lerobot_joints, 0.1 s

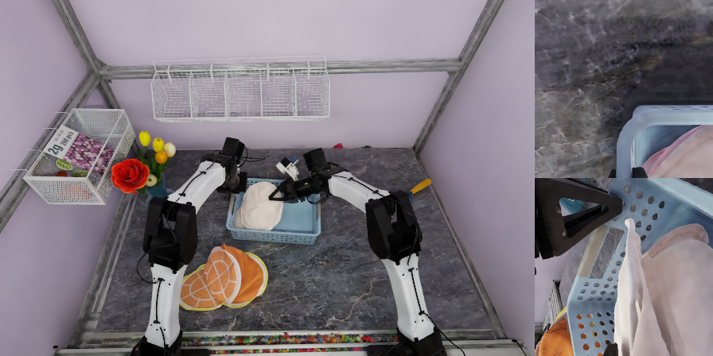R joints 22 135 105 -27 -57 16, 454 25 101, -1 89 -46, 38 -42 -82, 11. L joints -18 128 109 -48 -6 -11, 510 158 85, 39 -4 -92, -9 -100 0, 8. Camera -101 49 892, 63 0 -78, -2 -100 -1
{"right_j1.pos": 21.6, "right_j2.pos": 134.5, "right_j3.pos": 104.9, "right_j4.pos": -26.9, "right_j5.pos": -57.2, "right_j6.pos": 16.4, "right_grip.pos": 12, "left_j1.pos": -17.8, "left_j2.pos": 127.9, "left_j3.pos": 109.3, "left_j4.pos": -48.0, "left_j5.pos": -5.7, "left_j6.pos": -11.4, "left_grip.pos": 9}

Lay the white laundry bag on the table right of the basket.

{"right_j1.pos": 21.6, "right_j2.pos": 133.4, "right_j3.pos": 107.5, "right_j4.pos": -30.7, "right_j5.pos": -57.3, "right_j6.pos": 16.2, "right_grip.pos": 0, "left_j1.pos": -17.8, "left_j2.pos": 127.9, "left_j3.pos": 109.3, "left_j4.pos": -48.0, "left_j5.pos": -5.7, "left_j6.pos": -11.4, "left_grip.pos": 0}
